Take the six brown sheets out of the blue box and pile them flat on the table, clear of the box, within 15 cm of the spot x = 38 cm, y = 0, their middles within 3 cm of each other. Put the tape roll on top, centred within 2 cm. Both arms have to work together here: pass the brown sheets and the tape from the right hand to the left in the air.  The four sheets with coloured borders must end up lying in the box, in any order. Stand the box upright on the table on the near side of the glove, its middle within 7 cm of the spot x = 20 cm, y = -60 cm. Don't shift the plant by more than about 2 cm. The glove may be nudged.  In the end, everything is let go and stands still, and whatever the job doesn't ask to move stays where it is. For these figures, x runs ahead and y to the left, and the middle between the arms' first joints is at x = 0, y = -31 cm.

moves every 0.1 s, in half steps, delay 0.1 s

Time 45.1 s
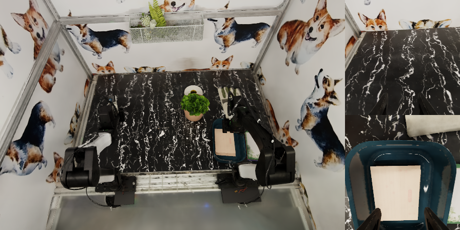C559 R570721356502598518600500493058 L419712391494543590600505504040

hold
R495510521507498502500
R490520542514498503500
R485556551516498503500
R480588550511496502500
R486602525503496501500
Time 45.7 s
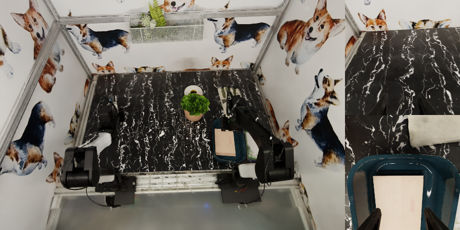C559 R569725361501597522600500494058 L419712391494543590600505504040

R493594511500498500500
R499562498500500500500
R501540491497500499500
R503534480491500499500
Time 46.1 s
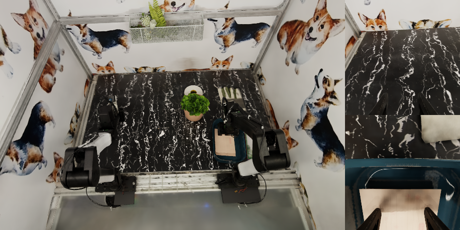C559 R568738361501598519600500495058 L419712391494543590600505504040

R506540464484500497500
R505536462484500497500
R504532464487500499500
R504530464487500499495
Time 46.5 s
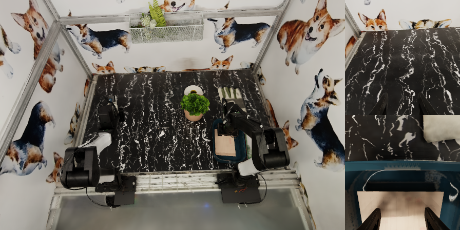C559 R568740361501598518600500495059 L419712391494543590600505504040

R504530466487500499495
R506530464487500499489
R506530464487500499491
R506530464487500499480
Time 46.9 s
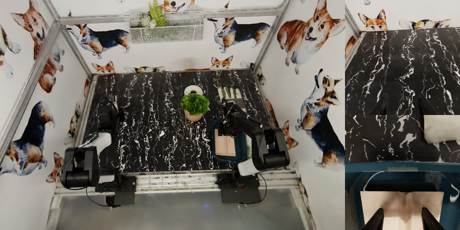C559 R568740361501598519600500495049 L419712391494543590600505504040

R506528464487500499484
R508528463484500497462
R507528461484500497469
R508514469489500498488
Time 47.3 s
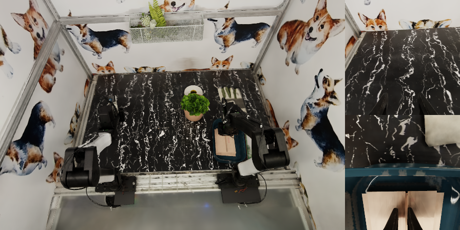C559 R568740362501598520600500495008 L419712391494543590600505504040

R503500480494500500500
R506484464487500499500
R508470448480498497500
R512426446480500499499 L499504498496500501500
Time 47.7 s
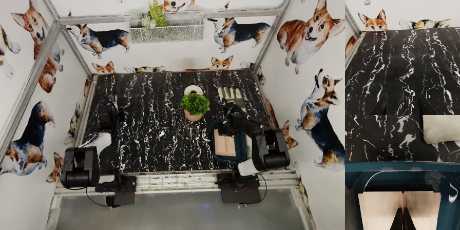C559 R568739360502598518600499495002 L419712391494543590600505504040

R512384459487500499499 L500506496494500500500
R501372474500514500499 L500504496
R490384474506524498499 L500498496
R449432449505542496499 L501490497
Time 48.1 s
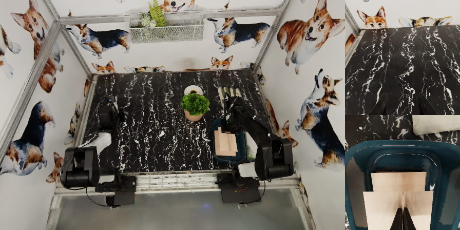C559 R568723357503599516600499493002 L419714390494546589600505504040

R408464436505554496499 L501484497498502501500
R362484440508560499499 L525486482496512500500
R343488456511570500499 L549490467491522499500
R329490489511572500499 L589494435489538498500
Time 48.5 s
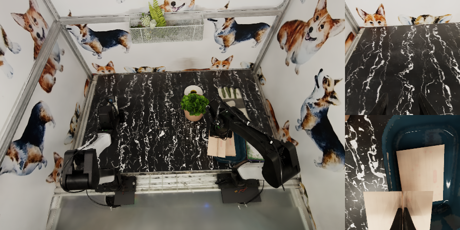C559 R549718347507599515598496480002 L420713388495547588600505503040

R324492510508572499499 L622506405484550497500
R332494535507572497499 L641522381480558497500
R337492550505568496499 L643530374478558500500
R354494565504560494499 L639532375479556501500
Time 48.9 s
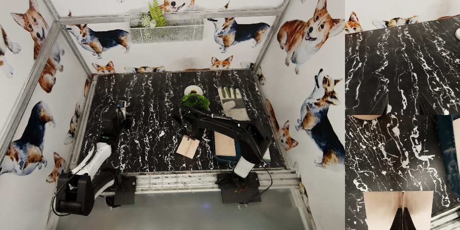C559 R517718348512598514589496455002 L438708376518546587598503478040

R369494573504554492499 L636530379482554503500
R399496566505540496499 L631520387485552499500
R423496557506526500499 L626512397489548498500
R472496528503514497499 L595514422489536500500
